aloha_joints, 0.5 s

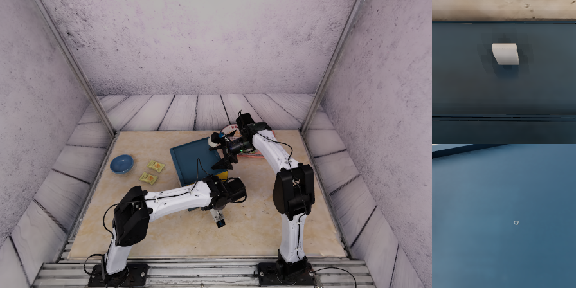R joints 17 115 106 -64 -58 -72, 376 -44 235, -8 85 -51, 99 12 4, 86. L joints -65 119 98 -66 -35 94, 269 -20 116, 53 21 -82, -39 92 -1, 14. Camera -126 -58 892, 66 0 -75, 0 -100 -1
[-1.129, 2.079, 1.707, -1.150, -0.603, 1.642, 0.16, 0.299, 2.014, 1.856, -1.115, -1.005, -1.254, 1.00]

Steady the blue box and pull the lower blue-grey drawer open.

[-1.306, 2.129, 1.785, -1.363, -0.597, 1.398, 0.08, 0.301, 2.049, 1.839, -1.137, -0.941, -1.232, 1.00]
